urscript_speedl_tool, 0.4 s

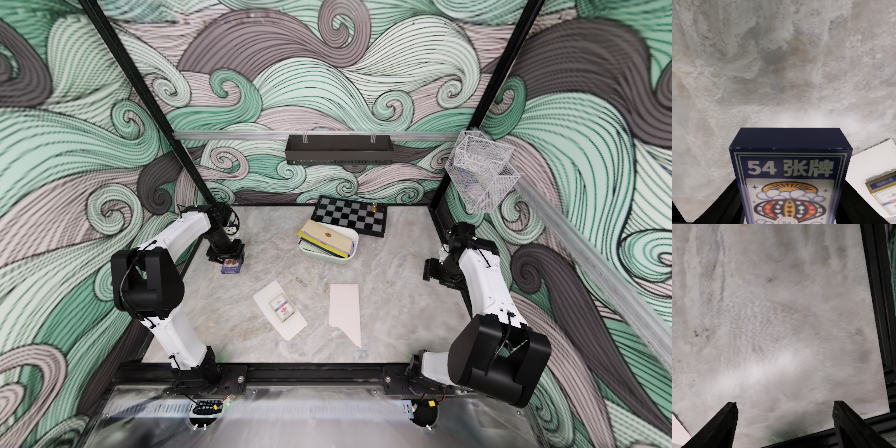R 332 657 313, 5 99 14, 94 0 -34, 69. L -385 699 412, 0 100 -5, 100 0 5, 61. Camera 801, 0 76 65, 100 0 0

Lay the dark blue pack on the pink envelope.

speedl(in_tool([0.000, 0.000, 0.000, 0.00, 0.00, 0.00]), a=5) # right
rq_move(59) # right
speedl(in_tool([-0.079, 0.289, -0.021, 0.03, 0.04, 0.04]), a=5) # left
rq_move(132) # left
